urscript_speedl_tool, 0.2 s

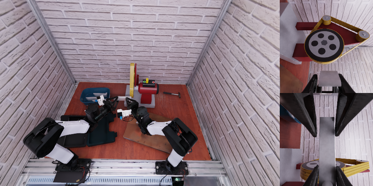R -62 671 499, -55 -1 83, 0 -100 0, 27. L -137 672 503, 62 0 78, -1 -100 0, 33. Camera 887, 3 76 65, 100 -3 0

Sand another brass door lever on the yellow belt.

speedl(in_tool([0.002, 0.000, -0.001, 0.00, 0.00, 0.00]), a=5) # right
rq_move(255) # right
speedl(in_tool([-0.001, 0.001, -0.002, -0.02, 0.00, 0.00]), a=5) # left
rq_move(175) # left
